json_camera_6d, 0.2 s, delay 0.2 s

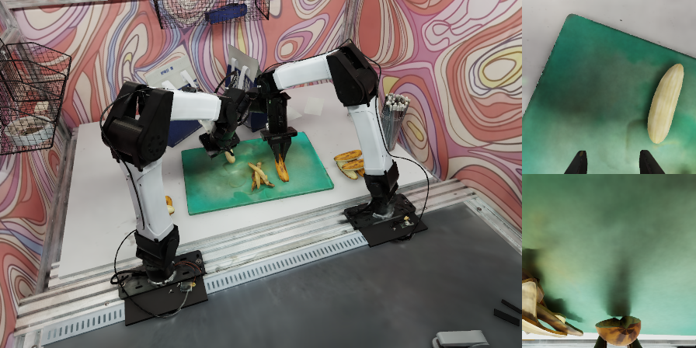R 60 -49 1014, 8 91 40, 97 -17 18, 15. L -138 -73 989, -27 30 92, 82 -43 38, 39. Camera 709, -1 -74 -67
{"right": {"position": [0.060, -0.049, 1.014], "rotation": [-0.229, -0.372, 0.900, 0.970, -0.167, 0.178], "gripper": 0.015}, "left": {"position": [-0.138, -0.073, 0.989], "rotation": [-0.503, -0.855, 0.129, 0.821, -0.426, 0.379], "gripper": 0.039}}

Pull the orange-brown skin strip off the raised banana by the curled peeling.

{"right": {"position": [0.058, -0.043, 1.014], "rotation": [-0.229, -0.352, 0.907, 0.969, -0.170, 0.178], "gripper": 0.013}, "left": {"position": [-0.184, -0.034, 0.931], "rotation": [-0.732, -0.681, 0.002, 0.556, -0.596, 0.579], "gripper": 0.040}}
